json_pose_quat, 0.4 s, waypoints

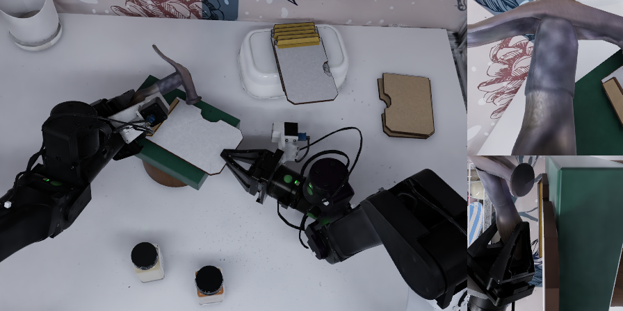R 346 -12 125, 47 88 -2, -1 -2 -100, 5. L 423 153 167, 88 -33 -34, -47 -54 -70, 31. Camera -12 4 833, 45 -3 -89, 1 -100 4
{"right": {"position": [0.346, -0.012, 0.125], "rotation": [0.680, -0.692, 0.173, -0.170], "gripper": 0.005}, "left": {"position": [0.423, 0.153, 0.167], "rotation": [0.136, -0.676, 0.460, -0.559], "gripper": 0.031}}

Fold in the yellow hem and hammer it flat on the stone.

{"right": {"gripper": 0.000}, "left": {"position": [0.427, 0.169, 0.210], "rotation": [0.215, -0.490, 0.507, -0.676], "gripper": 0.001}}
